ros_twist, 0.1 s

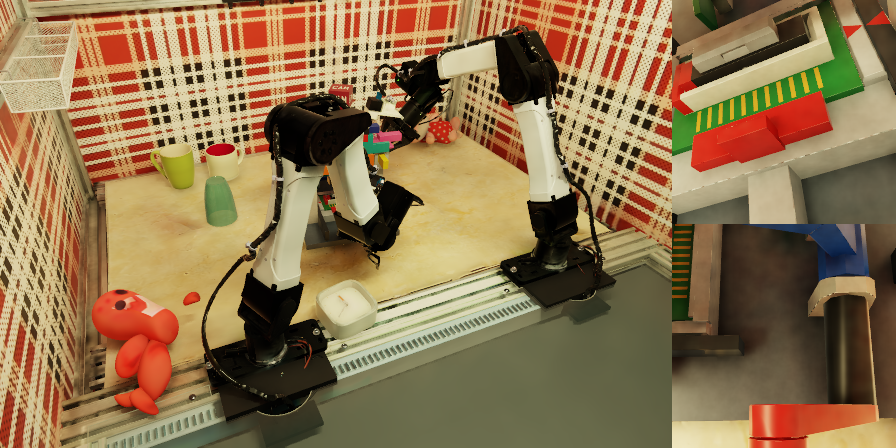R 425 -128 122, 10 64 -76, 99 -15 1, 18. L 267 28 35, 90 -7 -44, -26 -88 -39, 23. Camera -517 394 640, 75 -32 -58, -39 -92 0

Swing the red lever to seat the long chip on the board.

right_twist: {linear: {x: 0.012, y: -0.005, z: 0.003}, angular: {x: -0.04, y: -0.15, z: 0.06}}
right_gripper: {position: 0.003}
left_twist: {linear: {x: 0.000, y: 0.000, z: 0.000}, angular: {x: 0.00, y: 0.00, z: 0.00}}
left_gripper: {position: 0.020}
